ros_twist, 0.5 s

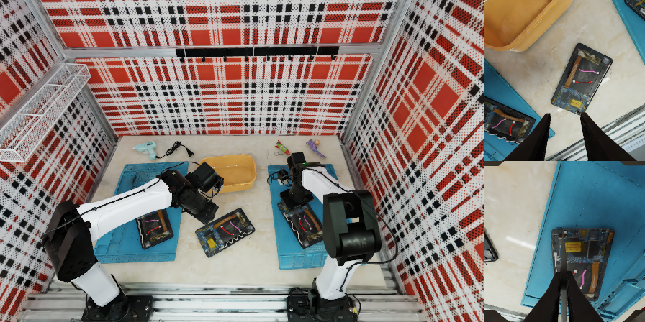R 325 -252 65, 10 6 -99, 40 -92 -1, 8. L 262 50 131, 20 -15 -97, -57 -82 0, 43. Camera -135 -86 873, 65 2 -76, 1 -100 -2

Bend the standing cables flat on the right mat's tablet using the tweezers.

right_twist: {linear: {x: 0.000, y: 0.000, z: -0.001}, angular: {x: 0.00, y: 0.00, z: 0.00}}
right_gripper: {position: 0.000}
left_twist: {linear: {x: 0.000, y: 0.000, z: 0.000}, angular: {x: 0.00, y: 0.00, z: 0.00}}
left_gripper: {position: 0.043}
